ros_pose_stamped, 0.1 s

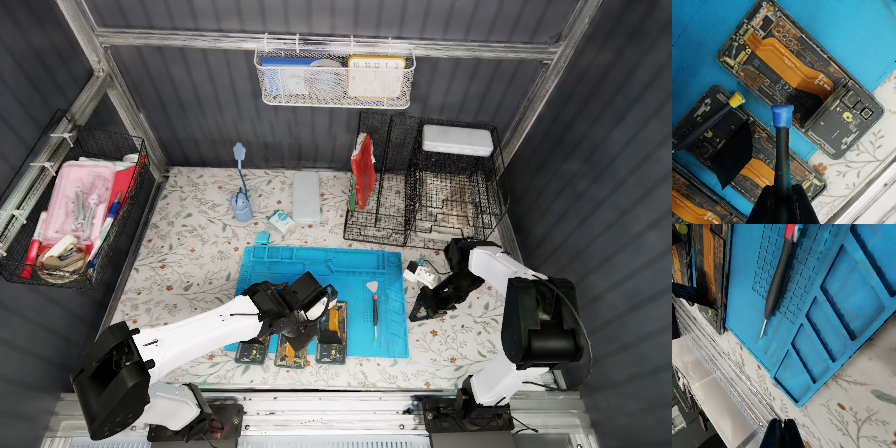R 212 -205 79, -25 61 -75, 27 -70 -66, 0. L 179 67 95, 15 -22 -96, -79 -61 1, 9. Camera -95 23 932, 57 -4 -82, -3 -100 3
right_pose: {position: {x: 0.2118, y: -0.2049, z: 0.0792}, orientation: {x: -0.920, y: -0.174, z: 0.072, w: 0.345}}
right_gripper: {position: 0.0000}
left_pose: {position: {x: 0.1793, y: 0.0669, z: 0.0952}, orientation: {x: 0.889, y: -0.436, z: 0.120, w: 0.067}}
left_gripper: {position: 0.0090}

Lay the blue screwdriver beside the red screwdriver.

right_pose: {position: {x: 0.2121, y: -0.2049, z: 0.0795}, orientation: {x: -0.920, y: -0.174, z: 0.071, w: 0.345}}
left_pose: {position: {x: 0.2179, y: 0.0013, z: 0.0969}, orientation: {x: 0.959, y: -0.233, z: 0.156, w: 0.041}}
left_gripper: {position: 0.0000}
